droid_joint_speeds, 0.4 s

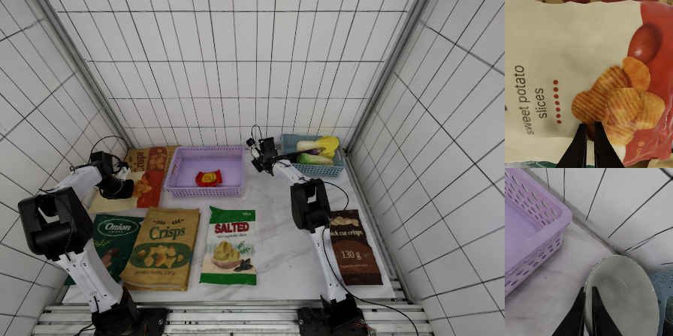R joints 17 148 123 -16 0 -24, 640 -95 54, 71 24 -66, 54 -78 31, 11. L joints 21 119 91 -47 3 14, 429 457 60, 27 4 -96, 11 -99 -1, 6. Camera -54 -65 801, 65 0 -76, 0 -100 0

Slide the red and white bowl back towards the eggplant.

[0.00, -0.01, 0.01, 0.00, -0.02, -0.01, 0.89, 0.00, 0.00, 0.00, 0.00, 0.00, 0.00, 0.97]
